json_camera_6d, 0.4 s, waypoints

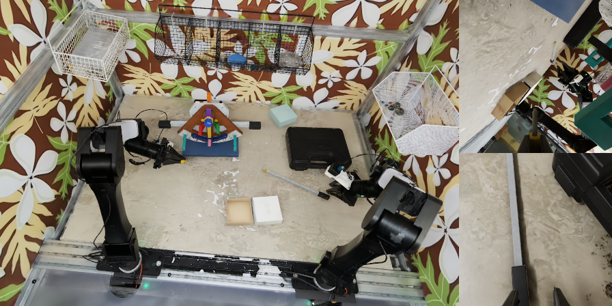R 368 129 922, -51 11 85, 55 -71 43, 29. L -175 25 932, 91 31 29, 39 -86 -31, 11. Camera 876, 3 -57 -82
{"right": {"position": [0.368, 0.129, 0.922], "rotation": [-0.658, -0.690, -0.302, 0.554, -0.715, 0.426], "gripper": 0.029}, "left": {"position": [-0.175, 0.025, 0.932], "rotation": [-0.149, -0.398, 0.905, 0.395, -0.863, -0.314], "gripper": 0.011}}

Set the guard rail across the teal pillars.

{"right": {"position": [0.373, 0.144, 0.911], "rotation": [-0.688, -0.662, -0.298, 0.477, -0.722, 0.501], "gripper": 0.029}, "left": {"position": [-0.174, 0.025, 0.932], "rotation": [-0.148, -0.397, 0.906, 0.394, -0.864, -0.314], "gripper": 0.000}}
